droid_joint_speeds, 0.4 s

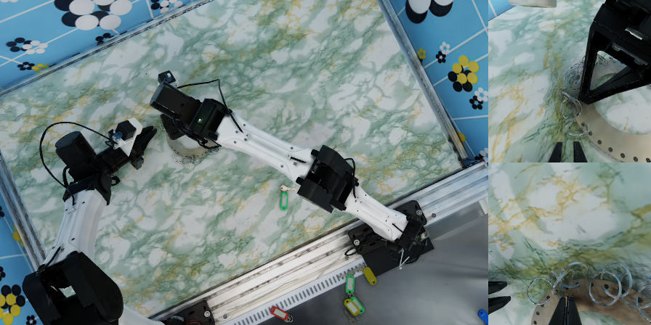R joints 36 151 135 -44 -7 37, 489 78 26, 32 38 -87, 8 -92 -38, 0. L joints -2 131 79 0 57 46, 488 147 31, 30 -85 -43, -94 -34 2, 8. Camera 281 -23 815, 4 -2 -100, -42 -91 0

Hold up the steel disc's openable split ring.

[0.00, 0.01, 0.02, 0.01, -0.01, -0.02, 1.00, 0.00, 0.00, 0.00, 0.00, 0.00, 0.00, 0.91]
